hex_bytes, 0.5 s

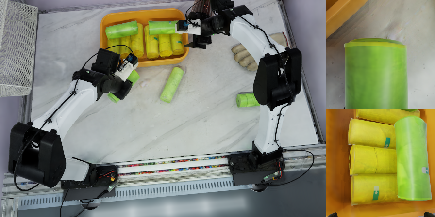R 82 787 540, -63 74 23, -6 -34 94, 77. L -150 820 347, 23 92 33, 79 2 -61, 37. Camera 909, -1 95 30, 100 1 0

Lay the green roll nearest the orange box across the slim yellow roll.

6925E85E28C06DB87A2C990A72974076A8149C9FFF
